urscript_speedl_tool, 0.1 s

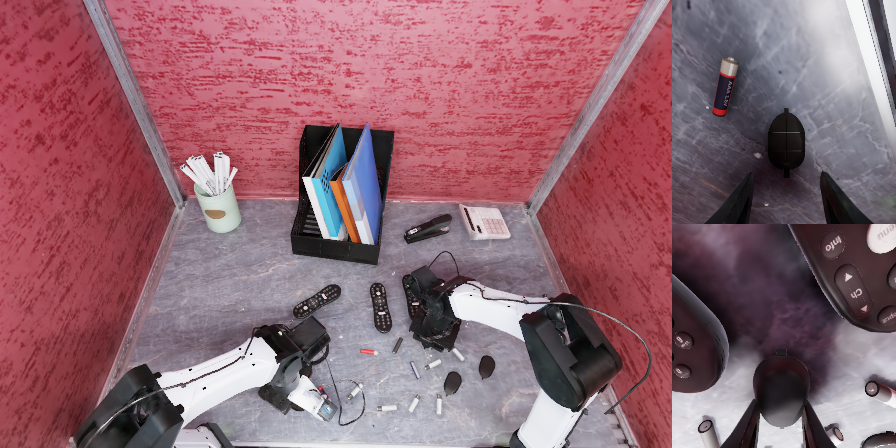R 239 896 375, -1 100 1, 87 1 -49, 31. L -89 866 247, 0 100 0, -53 1 -85, 53. Camera 910, 1 76 65, 100 -1 0

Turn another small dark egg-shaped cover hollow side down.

speedl(in_tool([0.002, -0.006, -0.013, 0.08, 0.03, 0.01]), a=5) # right
rq_move(129) # right
speedl(in_tool([-0.015, -0.007, 0.083, 0.00, 0.00, 0.00]), a=5) # left
rq_move(113) # left
